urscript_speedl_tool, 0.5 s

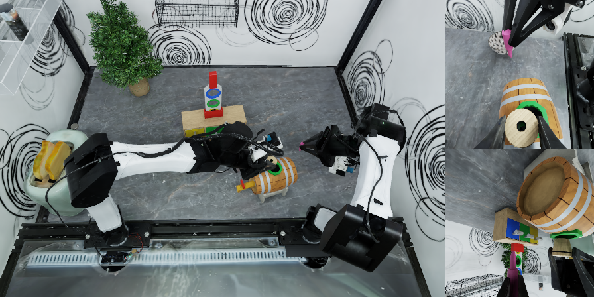R 251 669 407, -62 67 41, -54 2 -84, 10. L 150 705 375, 80 57 18, 24 -3 -97, 33. Camera 881, 1 86 51, 100 -1 0

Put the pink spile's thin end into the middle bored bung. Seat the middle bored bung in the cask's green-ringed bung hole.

speedl(in_tool([-0.002, 0.001, -0.001, 0.00, -0.01, 0.02]), a=5) # right
rq_move(254) # right
speedl(in_tool([0.000, 0.000, 0.001, 0.00, 0.00, 0.00]), a=5) # left
rq_move(194) # left
